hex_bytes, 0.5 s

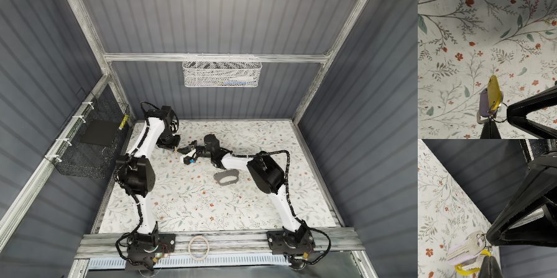R -145 723 506, -98 11 14, -3 -87 49, 1. L -177 709 503, 10 99 5, 98 -9 -16, 2. Camera 876, 1 78 63, 100 -1 0

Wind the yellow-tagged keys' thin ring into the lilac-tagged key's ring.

7F082C806940810788FFF8047FD801800800800FFF
